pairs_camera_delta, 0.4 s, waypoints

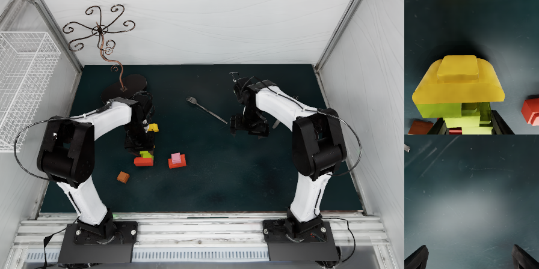R 168 2 900, 2 51 86, 99 9 -8, 88. L -214 69 909, 6 61 79, 100 -7 -3, 46. Camera 861, -1 -50 -87

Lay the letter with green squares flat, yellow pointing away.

R: grip=+1 | L: position x=+0 y=+3 z=+4 rotation rx=+0.0 ry=-0.1 rz=+0.1 grip=-5
